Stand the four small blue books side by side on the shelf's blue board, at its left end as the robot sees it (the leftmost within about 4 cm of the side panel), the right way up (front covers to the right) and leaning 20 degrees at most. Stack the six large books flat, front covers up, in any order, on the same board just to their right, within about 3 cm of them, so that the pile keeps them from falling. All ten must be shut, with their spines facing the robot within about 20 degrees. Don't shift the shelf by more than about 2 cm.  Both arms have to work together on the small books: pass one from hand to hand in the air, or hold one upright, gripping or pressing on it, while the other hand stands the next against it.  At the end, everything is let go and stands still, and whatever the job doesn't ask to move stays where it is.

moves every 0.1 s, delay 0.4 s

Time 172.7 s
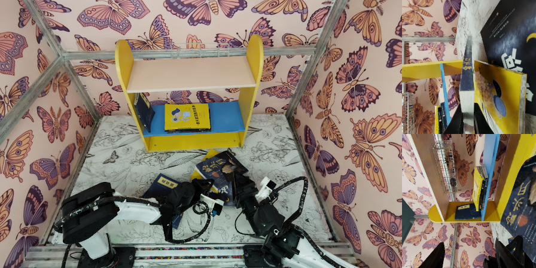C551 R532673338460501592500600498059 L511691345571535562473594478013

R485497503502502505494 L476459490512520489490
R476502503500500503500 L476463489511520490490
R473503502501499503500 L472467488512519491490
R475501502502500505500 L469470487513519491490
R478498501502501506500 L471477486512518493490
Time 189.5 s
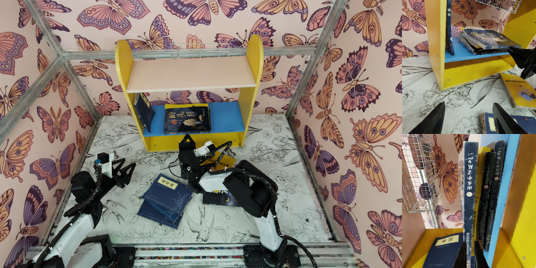C551 R487682391490505599501600495008 L426677360550512586586481453059

R494496501499498502500 L483513498487488476500
R494496508500498502500 L483512498488488476500
R493495515500498503500 L483512497488487476500
R493494521501498503500 L484513497488487475500
R494497525500499503500 L483514497488487475500
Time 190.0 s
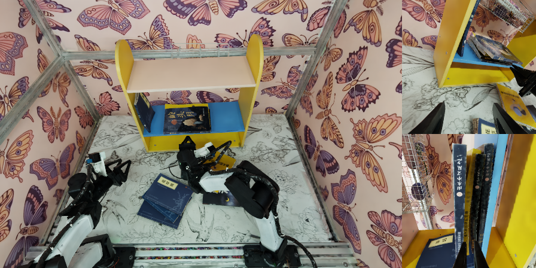C551 R488684390491510599504599490008 L421677360542509590584457465059

R497505527 L484516497488488476500
R497513525 L486516496489489478500
R497516522 L489516496490491481500
R497515517 L492515496491493486500
R498513516 L494516496492494490500
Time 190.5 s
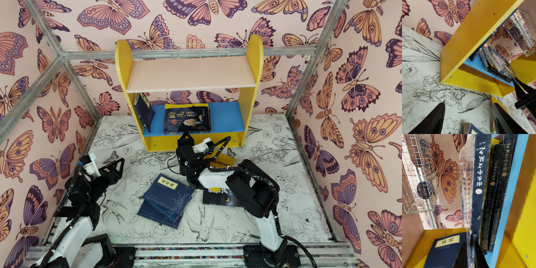C551 R486679394490508599501600492008 L414678360531509595573434482059

R499512516 L494515496493495492500
R499511518499500500500 L494514496493495493500
R500511519 L494515496493495493500
R500511518499501501500 L495514496494496494500
R500511515 L496513497494497495500
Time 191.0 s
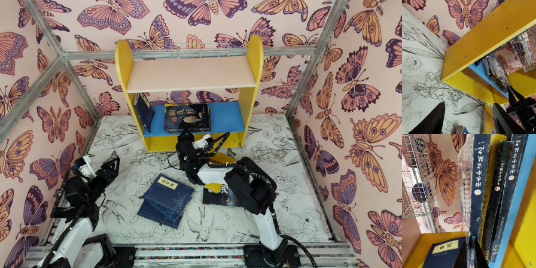C551 R485680398489509599501600491008 L412678360526509596564424490059

R500511512 L497513497495497496500
R500511510 L499513497495498496500
R499511510 L499512497495498497500
R499511510 L499512497495498497500
R499511510 L499512497496498497500
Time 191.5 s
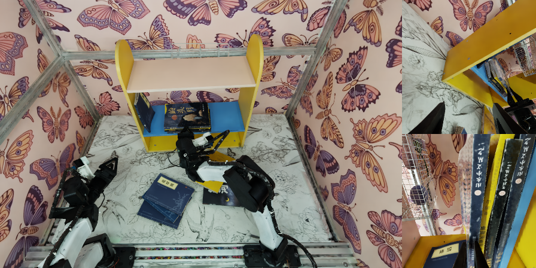C551 R485680401490509599501600492008 L410679360524510597562422493059

R500511508 L500510498497499498500
R501508505 L500507498
R501507503 L500502500
R500507501
R500507501
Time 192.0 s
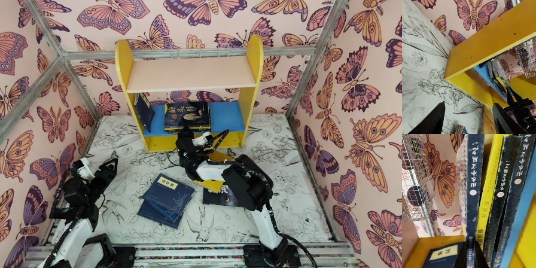C551 R485681403490509599500600491008 L410681359522513597560420497059

R501507501
R501507500
R501507500
R501507500
R501507499
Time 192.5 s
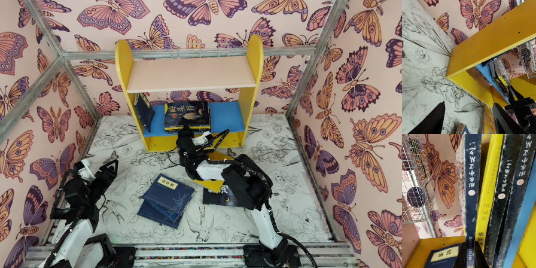C551 R485681403490508599499600492008 L410682359522514597559420498059

R501506499
R501507499
R501506500
R498505485499498498500
R495503470499495498500
R494501458499493498500
R493504449497489496540
R489491446499484499540
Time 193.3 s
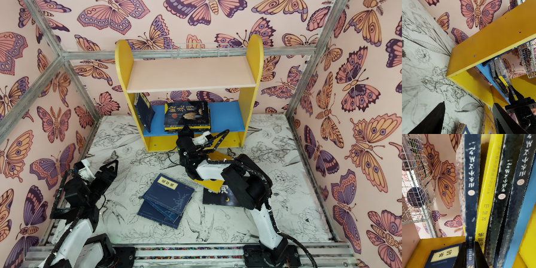C551 R485681403490508599498600492008 L410682359522514596559420498059

R490466453504483506540
R492454458506480510533
R492459459506478510523
R492469457505475508506
R491471458505473508500
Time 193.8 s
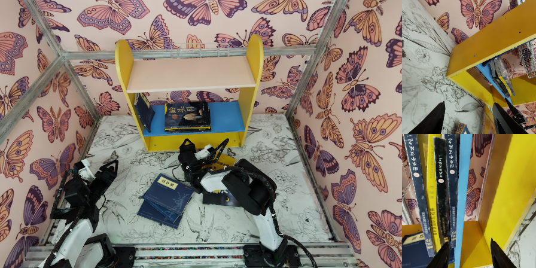C551 R487695387479523595513597480058 L410682359522514596559420498059

R490468460505473509500
R491465461506472510500
R493465462507473510500
R494467462507473509500
R493468462507472508500
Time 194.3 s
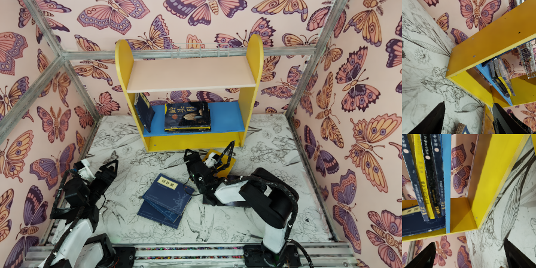C551 R489700371455532583521595475081 L410682359522514597559420498059

R493467462507472509500
R495469462508472508500
R495473461508472508500
R496475464510473508500
R497474467512475509500
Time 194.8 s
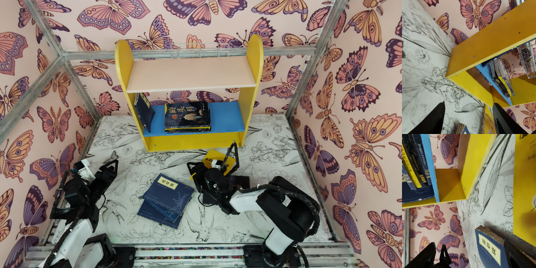C551 R492703358432537564527593475081 L410682359522514597559420498059

R499482475512481509500
R498484483512487509500
R497485491513492509500
R495481497513494509500
R494478499513496509500
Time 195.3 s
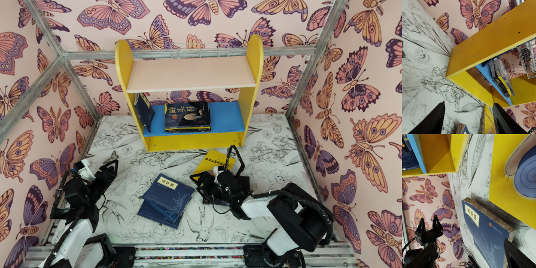C551 R496709346419541541534591476081 L410682359522514597559420498059

R492474501514496510500
R492476500513497509500
R493479499512497507500
R494482499510497506500
R495485498509497505500
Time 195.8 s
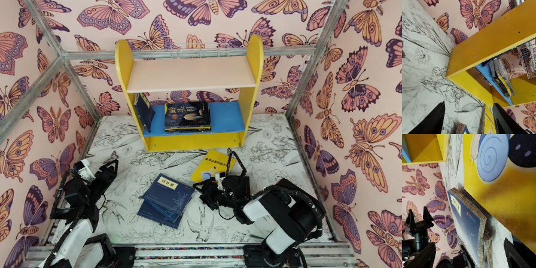C551 R498715342416541536535591476080 L410682359522514597559420498059

R495487497508498505500
R496490496507498504500
R496491496506498503500
R497491498505499502500
R497491497505499502500
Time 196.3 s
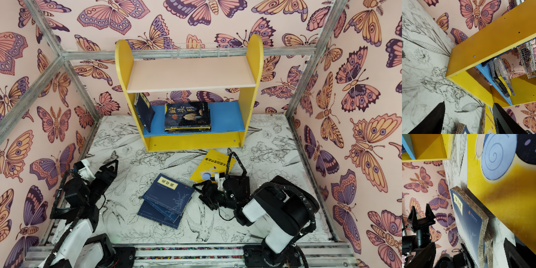C551 R497715342415538536532592480080 L410682359522514597560420498059

R497491498505499502500
R497491498505499502500
R497491498505499502500
R497491498504499502500
R497491498504499502500
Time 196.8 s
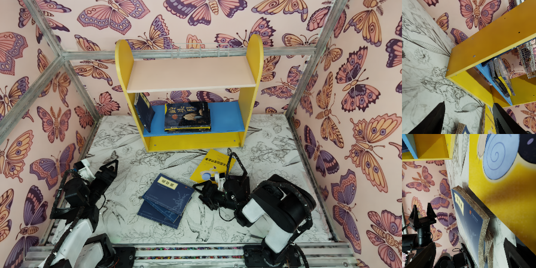C551 R497715342414536537531593481080 L410682359522514597560420498059

R497491499503499502500
R498491500503499502500
R498492501503500502500
R498492502503500502500
R498492503503500502500
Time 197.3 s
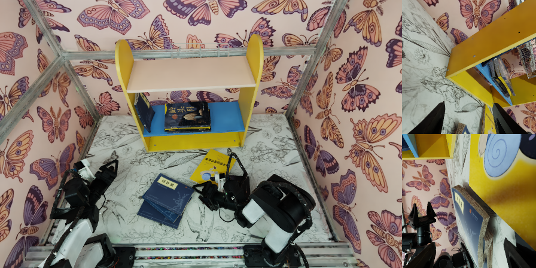C551 R497715341414536537532593483080 L410682359522514597560420498059

R498492503502500502500
R499493503
R499494503
R499497503
R499497503
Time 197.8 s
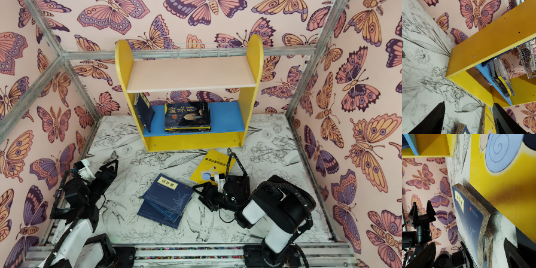C551 R497715341414535536531594484080 L410682359522514597560420498059

R499498502
R499497502
R499498502
R499498502
R499498502
R499498501
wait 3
R498508501500498494468
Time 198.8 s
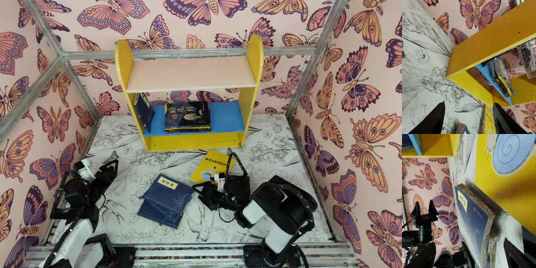C551 R497713341414534537531594485080 L410682359522514597560420498059

R497518502499497488468
R495523502498496484483
R496527500497496483500
R495527498495497483500
R494526498494497485500
R492523499494498487500
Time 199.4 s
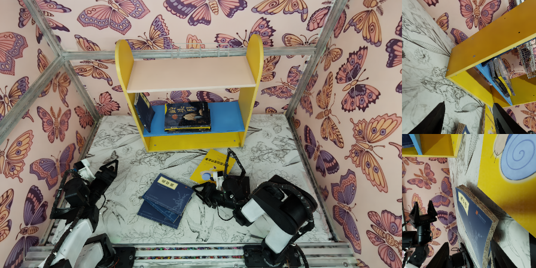C551 R495714344414537536535593487049 L410682359522514597560420498059

R492522499495499490500
R491521497495499491500
R491519497496498493500
R494517497496499494500
R498518496497499495500
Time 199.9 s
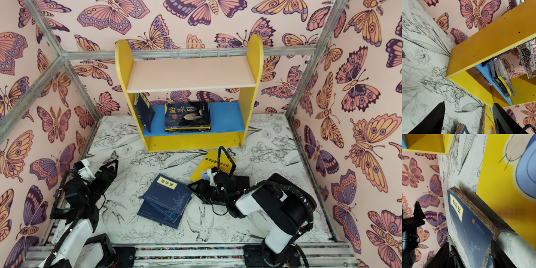C551 R491715347418546533545589488048 L410682359522514597560420498059

R502520495496499495488
R503521494496499495488
R503517495497500496481
R502513496498500496487
R502510496498500497493
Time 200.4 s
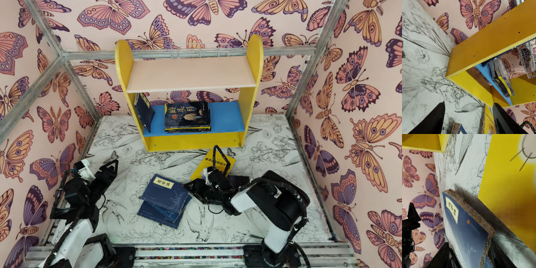C551 R488718347419549532547587487043 L410682359522514597560420498059

R502510496498500497500
R502510496498500497500
R502510496498500497500
R499502497498500503494
R496494498498501510494
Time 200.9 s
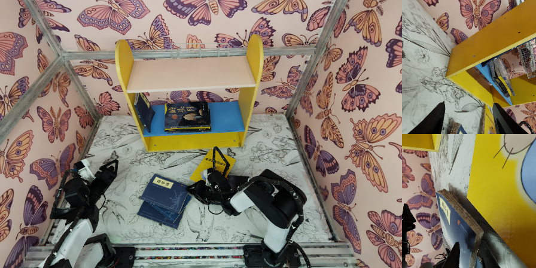C551 R489720347419550531549586486024 L410682359522514597560420498059

R497487499499502514489
R498481498500502516492
R498476499501501517494
R498473501503501517500
R498477501504500515495
R499479500504500513500
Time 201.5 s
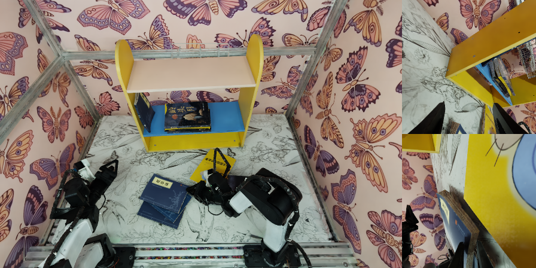C551 R488720346417546532543589484012 L410682359522514597560420498059

R499482500504499511490
R500484500503499508490
R500487500502499507490
R501489500501499505490
R501490500501499505490
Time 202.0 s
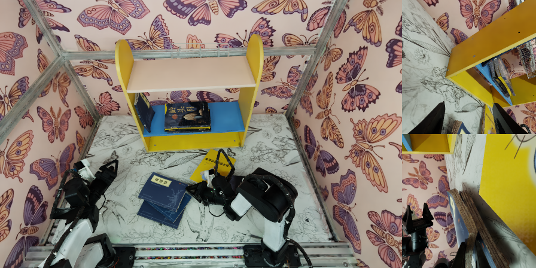C551 R487716346413534534531594486011 L410682359522514597560420498059

R502492500501500504490
R501492500501500504490
R500494500
R500496500
hold
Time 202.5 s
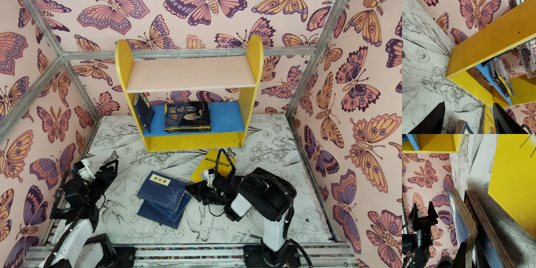C551 R486714346411531534528595487011 L410682359522514597560420498059

hold
hold
hold
R501501499498499498490
R502501498497497496490
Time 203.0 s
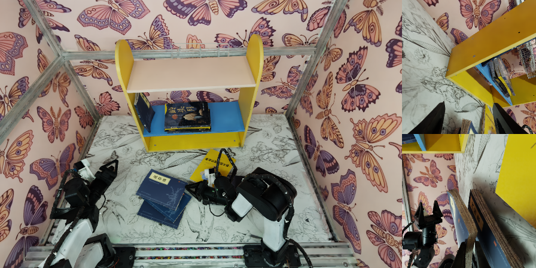C551 R486713346410528534525596488011 L410682359522514597560420498059

R504491501496497496490
R504480505498498497490
R503469510
R502465513501497499490
R503467513500497498490
R504469512499496498490
R505471513498496497490
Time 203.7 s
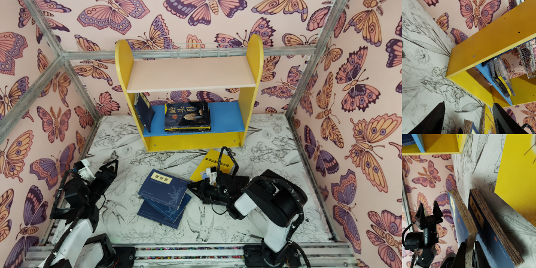C551 R488708347411530533527595485011 L410682359522514597560420498059

R506470515498497497490
R505474514499497498490 L495503500498496497500
R504478510499497498490 L490506500496492494500
R503482508499497498490 L485509501494489491500
R503481508499497498490 L482512501492486489500
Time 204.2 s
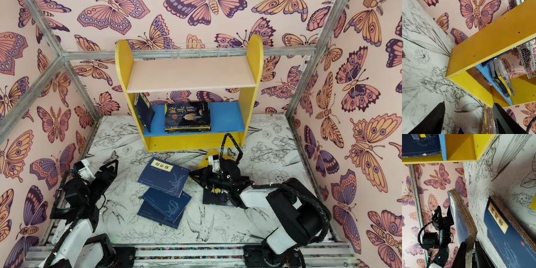C551 R491695355410529533525596486011 L410682359522514597560420498059

R505474512501499499490 L498506495494488486491
R506468516 L515498489497491484491
R506469515503500500490 L523493486499494486494
R504471511 L526497484498495485500
R503475507502499500490 L525505485495494483500
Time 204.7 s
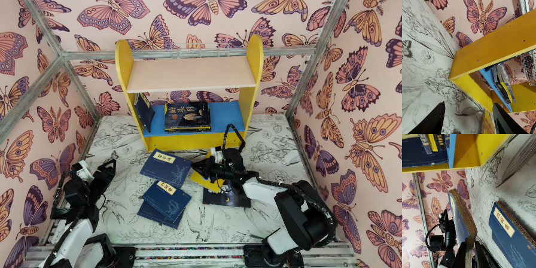C551 R493689360410530532526595484011 L406683359514516598553416507056

R501478505 L522510487494495485500
R500481502 L521509487495494484500
R499484500 L520505487496493483500
R499487498 L514506490496494486500
R499486498503499500490 L513503490496493485500
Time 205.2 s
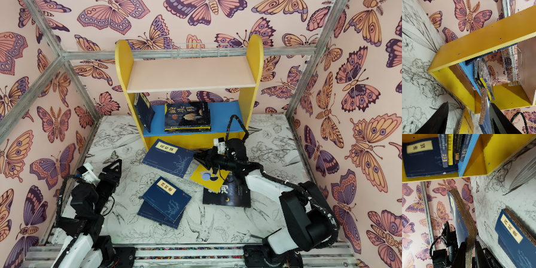C551 R496682366411529535525596485011 L422674353520505598540408497051

R499485499503499500490 L514501491497492484500
R499485499503499500490 L513501492498494487500
R498487500503499500490 L514495491499494485500
R498491500 L514490492500493482500
R499498499 L516490491500495483500
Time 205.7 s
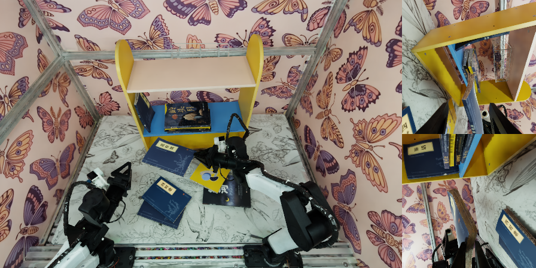C551 R496681366411530534526595485011 L434672348522503598524403498051

R500502499 L517491492500498486500
L514491493500498490500
L516491493500501492500
L513492495500501494500
L509491496501501494500
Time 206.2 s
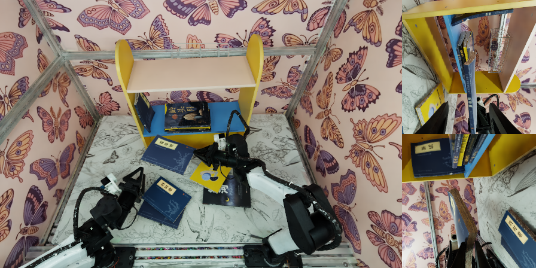C551 R496678367411529535526596487011 L445672344526502597511401499051

L510491496501501495500
L512492495500502495500
L511493496500502496500
L508493497500501496500
L508493497500501496500
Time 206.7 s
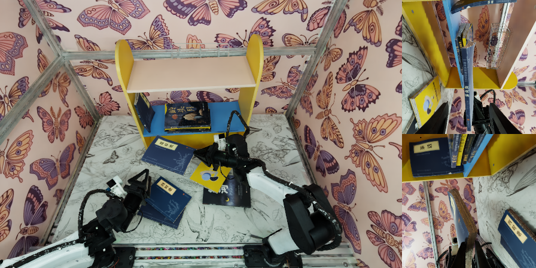C551 R496678367411529535526596487011 L451672341530501595507400499051

L508493497500501496500
L509493497500501496500
L507493497500501496500
L504493498500500496500
L501492499500499496500
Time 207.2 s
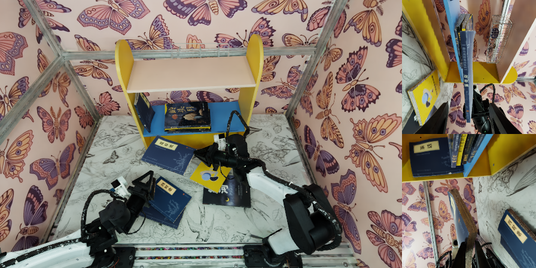C551 R496678367411529535526596487011 L456672340534502594507400500051

L500493500500499496500
L500493500500499497500
L500494500500499497500
L500495500
L500498500
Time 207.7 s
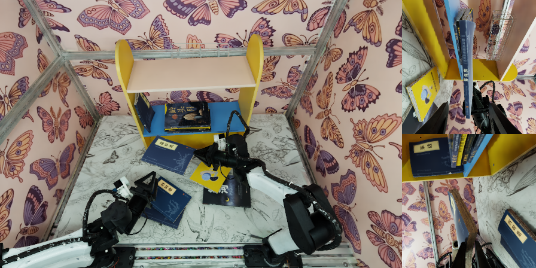C551 R496678367411529535526596487011 L457672339536502593506400499051

hold
hold
hold
hold
L509499508503503498494
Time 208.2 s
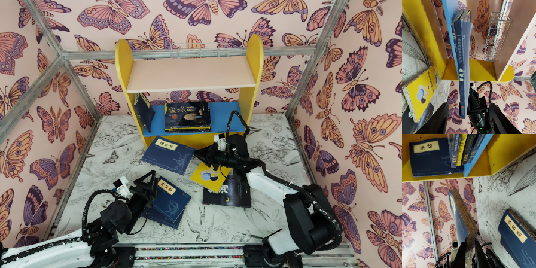C551 R496678367411529535526596487011 L457670339535501594504400499051

L516499516506506496494
L516499514506506497500
L511498515506505498490
L507494512506504497490
L505498515504502499495
L505499511503502501500
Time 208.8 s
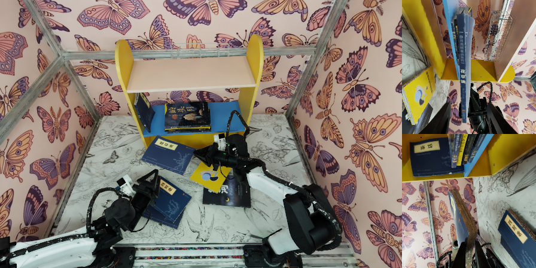C551 R496678367411529535526596487011 L461673344535502594504400500045

L504495509503501500500
L502493509503500500500
L501496510
L500498510
L500499510502500502500
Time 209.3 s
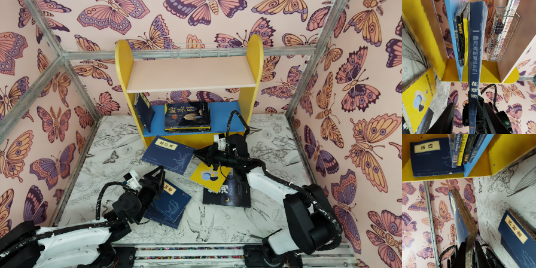C551 R496678367411529535526596487011 L463674348537499593502400498036

L500500509501499502500
L500499508
L500498505502500502485
L498499504502500502485
L499500502501501502492
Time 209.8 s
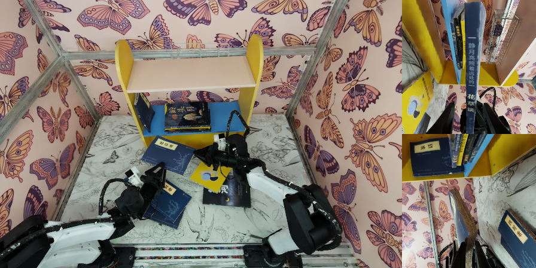C551 R496678367411529535526596487011 L463674352535499594502400498036

L499500502
L499500501
hold
L499500501501500502490
L499500500501500501490
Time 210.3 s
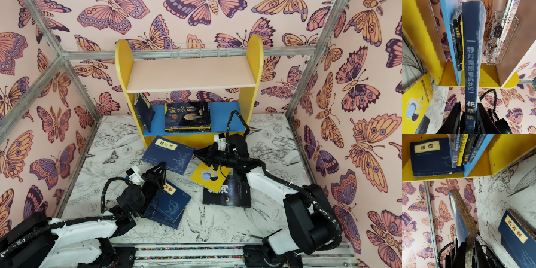C551 R496678367411529535526596487011 L464674353534499594502400498022

L500500500501500501494
hold
hold
hold
L499501500500500500495
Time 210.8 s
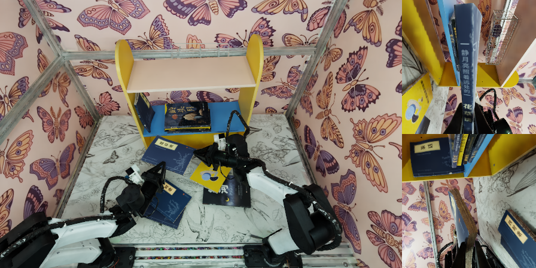C551 R496678367411529535526596488011 L463673354535498594504400496012

L499502500499500500495
L499502500
L499502500
L499502500
L500502499499500500490
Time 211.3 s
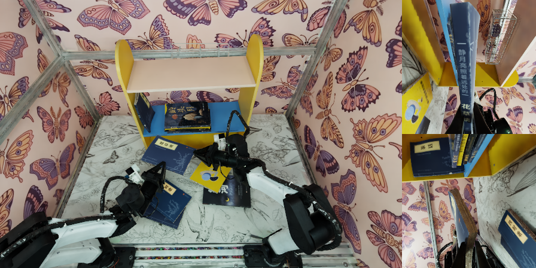C551 R496678367411529535526596488011 L464673354535497594504400496010

L500502499499500500490
L499502499499500500490
L499502499
L500502500
L500502500
L500502500
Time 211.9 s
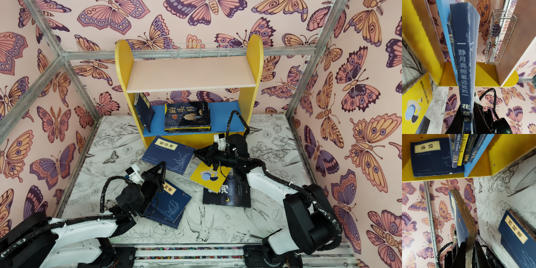C551 R496678367411529535526596488011 L463673354535497594504400496010

L500502500
L500502500
L500502500
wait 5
R500500500500500500525
R500500500500500500525
R500500500500500500519
L499496500
R500502500 L499493500503500498491
R500502500 L499493500503500498491
